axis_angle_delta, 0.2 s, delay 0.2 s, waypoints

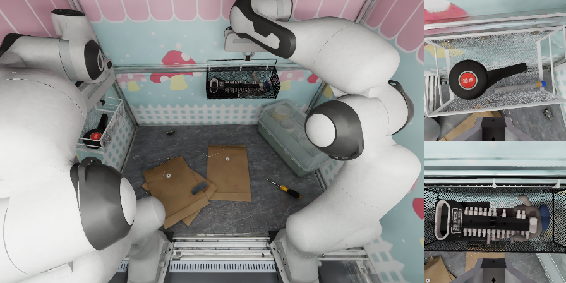R 616 -114 533, 17 0 -99, -1 -100 0, 0. L 393 446 480, 1 21 -98, 99 -11 -1, 0. Camera -127 37 887, 63 0 -78, 0 -100 -1

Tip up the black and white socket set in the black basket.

right position: 0.7 0.4 -0.3; rotation: -0.63 0.62 -0.47 1.7
left position: 1.1 1.9 -0.2; rotation: 0.23 -0.02 0.97 5.2
